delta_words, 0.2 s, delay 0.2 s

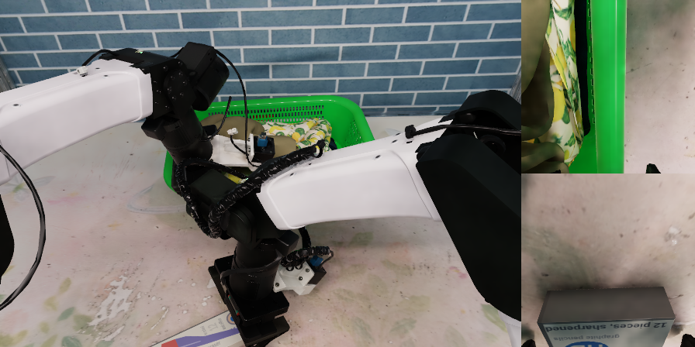R -48 553 295, -20 97 -10, 45 0 -89, 84. L -96 461 483, 16 95 27, 5 26 -96, 49. Camera 571, -2 67 74, 100 4 0

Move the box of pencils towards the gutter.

R left 3 down 13 away 1 tipaway 0 L down 17 away 1 tipnear 1 ccw 1 close 49
